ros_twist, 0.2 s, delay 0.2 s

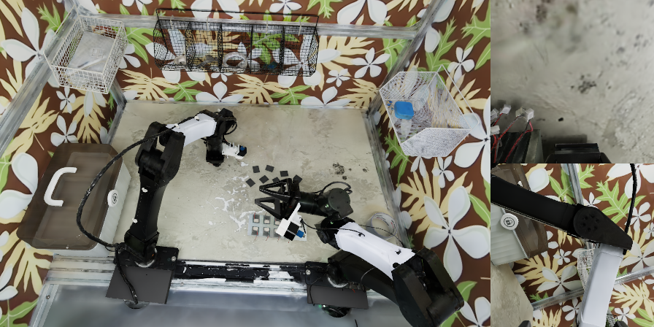R 136 -41 273, 0 99 16, 27 -16 95, 49. L 383 134 20, -1 1 -100, -100 -9 1, 22. Camera -169 -16 926, 52 3 -85, 9 -100 2

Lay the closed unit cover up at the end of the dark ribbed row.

right_twist: {linear: {x: 0.000, y: 0.000, z: 0.000}, angular: {x: 0.00, y: 0.00, z: 0.00}}
right_gripper: {position: 0.049}
left_twist: {linear: {x: 0.000, y: 0.002, z: -0.006}, angular: {x: 0.01, y: 0.01, z: 0.00}}
left_gripper: {position: 0.009}
